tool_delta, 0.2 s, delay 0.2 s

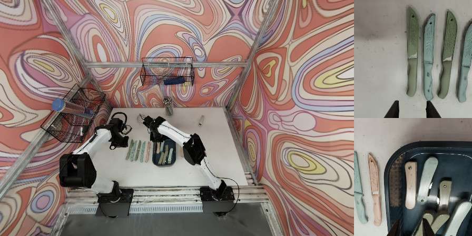R -139 784 436, -11 99 12, 99 10 6, 24. L -370 788 403, 1 99 13, 100 -1 1, 28. Camera 896, -1 77 64, 100 1 0

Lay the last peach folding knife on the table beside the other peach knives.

R523496497503508501499 L500500500500500500499
